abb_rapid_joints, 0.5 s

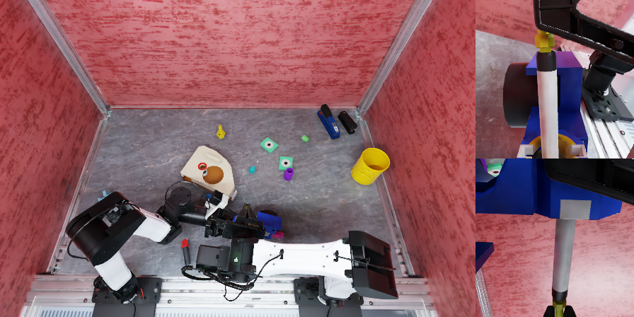R joints 83 89 63 -60 70 -83, 191 -56 207, 93 -10 -34, 17 97 18, 4. L joints -39 103 25 66 58 -8, 177 -28 124, -15 -98 -11, -95 11 31, 36. Camera -83 -38 924, 52 1 -85, 1 -100 -1
T_ROB_R: MoveAbsJ [83.2,88.6,63.4,-60.3,69.6,-82.7], vmax, fine, tool0;
T_ROB_R: g_MoveTo 3.9;
T_ROB_L: MoveAbsJ [-39.2,102.9,25.3,66.1,58.2,-8.1], vmax, fine, tool0;
T_ROB_L: g_MoveTo 35.9;

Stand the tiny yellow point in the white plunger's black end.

T_ROB_R: MoveAbsJ [83.5,88.6,63.4,-61.0,69.7,-81.8], vmax, fine, tool0;
T_ROB_R: g_MoveTo 15.6;
T_ROB_L: MoveAbsJ [-39.2,102.8,25.3,66.0,58.3,-7.9], vmax, fine, tool0;
T_ROB_L: g_MoveTo 0.0;
